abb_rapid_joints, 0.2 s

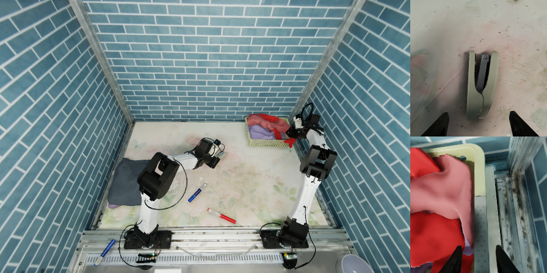R joints -25 147 129 -36 -20 -14, 599 -511 66, 65 9 -76, -2 -99 -13, 38. L joints -34 116 70 -1 6 6, 414 1 52, 50 -46 -73, -68 -73 0, 71. Camera -125 69 895, 64 -2 -77, -1 -100 2
T_ROB_R: MoveAbsJ [-24.8,147.2,129.5,-36.0,-20.4,-14.0], vmax, fine, tool0;
T_ROB_R: g_MoveTo 38.5;
T_ROB_L: MoveAbsJ [-34.2,116.5,70.0,-1.2,5.9,6.0], vmax, fine, tool0;
T_ROB_L: g_MoveTo 71.0;

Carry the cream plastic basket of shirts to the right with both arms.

T_ROB_R: MoveAbsJ [-24.9,147.2,132.5,-36.5,-20.9,-14.5], vmax, fine, tool0;
T_ROB_R: g_MoveTo 40.0;
T_ROB_L: MoveAbsJ [-34.7,123.2,75.4,1.1,5.7,6.2], vmax, fine, tool0;
T_ROB_L: g_MoveTo 71.8;
